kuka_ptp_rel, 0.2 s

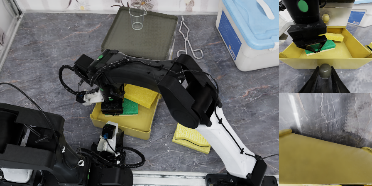R joints 57 136 112 -64 6 -34, 256 79 26, 8 -4 -100, 100 4 8, 60. L joints -91 106 19 26 -69 -58, 148 66 32, 92 -23 -32, -24 -97 -1, 29. Camera -146 -26 773, 52 3 -85, 4 -100 -1

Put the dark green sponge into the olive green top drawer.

R: PTP_REL {A1 0.15, A2 -0.22, A3 -0.32, A4 0.05, A5 -0.13, A6 0.61}
R: GRIP(53.2)
L: PTP_REL {A1 0.00, A2 0.10, A3 0.00, A4 -0.02, A5 0.00, A6 -0.03}
L: GRIP(24.5)
